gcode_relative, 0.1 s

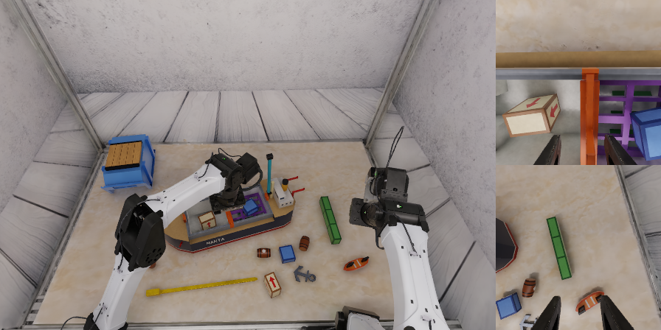R 267 -369 201, 54 -13 -83, -23 -97 0, 41. L 359 17 98, 21 12 -97, 27 -96 -6, 39. Camera -136 -49 865, 66 -1 -75, -2 -100 -1

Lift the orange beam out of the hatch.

T1 G91 G1 X0.0 Y0.0 Z0.0 A0.0 B0.0 C0.0 S42.2
T2 G91 G1 X-0.5 Y0.5 Z-2.4 A0.0 B0.1 C0.1 S38.5
